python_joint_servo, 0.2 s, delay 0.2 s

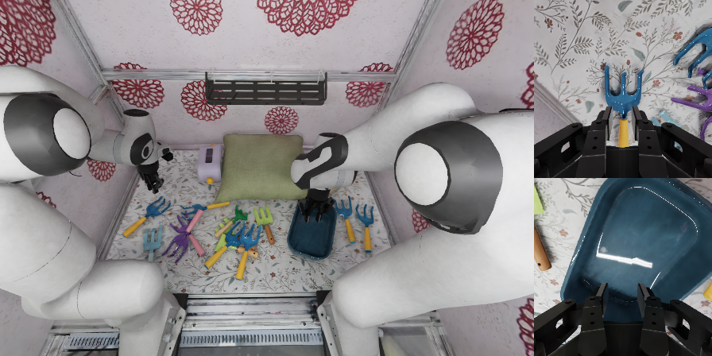R joints 21 -7 -10 -159 7 134 -49, 292 -225 111, -33 5 -94, 14 -98 -10, 34. L joints 0 3 8 -143 16 139 -13, 426 401 129, -14 17 -97, -58 -81 -5, 23. Camera -129 -35 868, 63 -2 -78, -2 -100 1
right.servo_j([0.366, -0.120, -0.171, -2.772, 0.127, 2.332, -0.847])
right.gripper.move(0.034)
left.servo_j([0.005, 0.057, 0.146, -2.501, 0.276, 2.422, -0.236])
left.gripper.move(0.023)

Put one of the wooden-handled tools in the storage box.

right.servo_j([0.453, -0.057, -0.076, -2.692, 0.162, 2.279, -0.722])
left.gripper.move(0.022)
